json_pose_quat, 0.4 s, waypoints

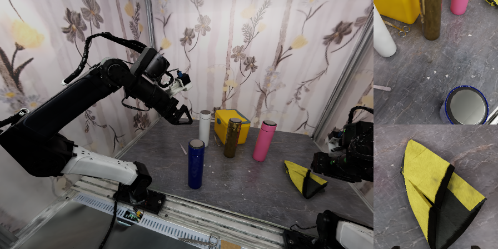R 211 -334 155, 65 -10 -75, -15 -99 0, 50. L 145 174 325, 56 -49 -67, -66 -75 0, 100. Camera -283 25 536, 84 25 -48, 29 -96 0
{"right": {"position": [0.211, -0.334, 0.155], "rotation": [0.026, 0.933, -0.069, 0.352], "gripper": 0.050}, "left": {"position": [0.145, 0.174, 0.325], "rotation": [0.144, 0.853, -0.325, 0.383], "gripper": 0.100}}

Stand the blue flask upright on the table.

{"left": {"position": [0.095, 0.177, 0.266], "rotation": [0.168, 0.826, -0.418, 0.339]}}
